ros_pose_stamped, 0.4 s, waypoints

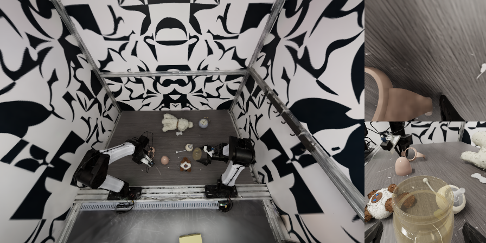R 237 -189 57, 22 96 -19, 97 -23 -1, 95. L 217 236 19, 6 8 -100, -85 53 -1, 28. Camera -135 -57 893, 64 -1 -77, -2 -100 0
right_pose: {position: {x: 0.2373, y: -0.1890, z: 0.0568}, orientation: {x: -0.605, y: -0.477, z: -0.497, w: 0.399}}
right_gripper: {position: 0.0948}
left_pose: {position: {x: 0.2172, y: 0.2362, z: 0.0186}, orientation: {x: -0.485, y: 0.873, z: 0.021, w: 0.045}}
left_gripper: {position: 0.0277}

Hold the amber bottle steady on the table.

right_pose: {position: {x: 0.2407, y: -0.1800, z: 0.0524}, orientation: {x: -0.590, y: -0.465, z: -0.511, w: 0.418}}
left_gripper: {position: 0.0271}
